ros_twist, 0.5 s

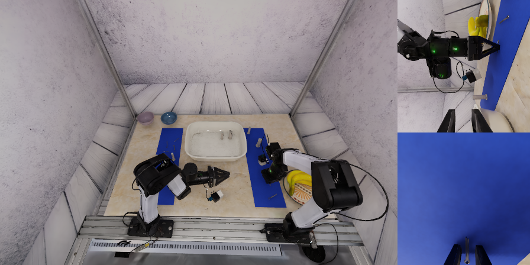R 241 -273 15, -1 0 -100, 34 -94 0, 13. L 214 -40 125, 17 -98 -4, -2 4 -100, 16. Camera -157 50 862, 65 6 -76, 4 -100 -4

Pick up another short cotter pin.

right_twist: {linear: {x: 0.000, y: -0.002, z: 0.008}, angular: {x: 0.00, y: 0.00, z: -0.01}}
right_gripper: {position: 0.000}
left_twist: {linear: {x: 0.000, y: 0.000, z: 0.000}, angular: {x: 0.00, y: 0.00, z: 0.00}}
left_gripper: {position: 0.014}
